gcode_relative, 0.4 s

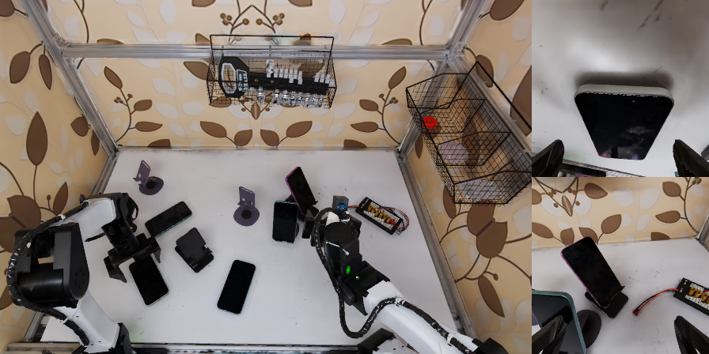R 324 -209 183, 95 0 -30, -2 -100 -7, 93. L 232 313 36, -25 -15 -96, 60 -80 -3, 92. Camera -121 -51 883, 63 1 -77, 1 -100 0

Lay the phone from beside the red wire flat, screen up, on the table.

T1 G91 G1 X-0.4 Y82.4 Z-3.9 A-1.0 B7.8 C-0.9 S93.4
T2 G91 G1 X1.4 Y-0.2 Z23.5 A-0.5 B-0.1 C0.3 S93.4
